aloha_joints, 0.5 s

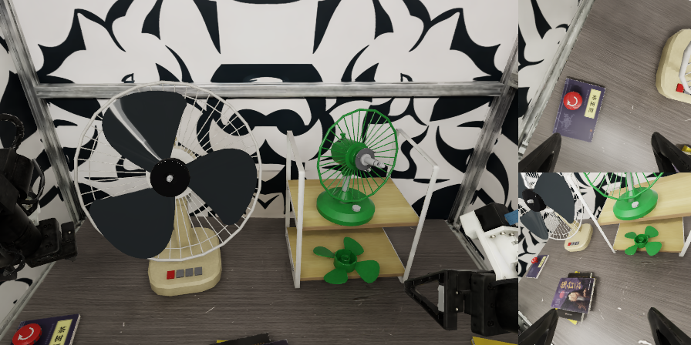R joints -7 50 57 -45 -35 1, 266 -240 292, 71 48 -51, 33 -87 -36, 90. L joints 13 96 91 -59 -3 -11, 388 394 211, 38 13 -92, 41 -91 4, 90. Camera -52 6 671, 85 0 -52, 0 -100 0
[0.232, 1.679, 1.594, -1.038, -0.050, -0.200, 0.99, -0.115, 0.874, 0.995, -0.790, -0.604, 0.017, 1.00]

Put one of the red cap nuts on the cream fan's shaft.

[0.405, 1.960, 1.786, -1.270, 0.005, -0.030, 1.00, -0.115, 0.874, 0.995, -0.790, -0.604, 0.017, 1.00]
